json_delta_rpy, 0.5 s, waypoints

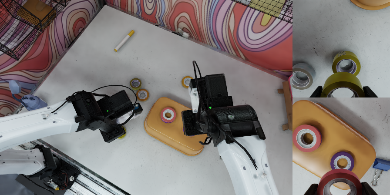R 340 -66 168, 21 15 -97, 58 -81 0, 51. L 219 161 71, 9 -7 -99, -56 -83 0, 46. Camera 142 -12 742, 32 18 -93, 47 -88 -1

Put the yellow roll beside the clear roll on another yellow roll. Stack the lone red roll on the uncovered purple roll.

{"right": {"position": {"x": -0.2, "y": -2.7, "z": -27.2}, "rotation": {"roll": -1.8, "pitch": 2.5, "yaw": -1.3}, "grip": 0.49}, "left": {"position": {"x": 1.9, "y": -3.8, "z": 5.7}, "rotation": {"roll": -0.4, "pitch": -1.3, "yaw": -0.3}, "grip": 0.39}}
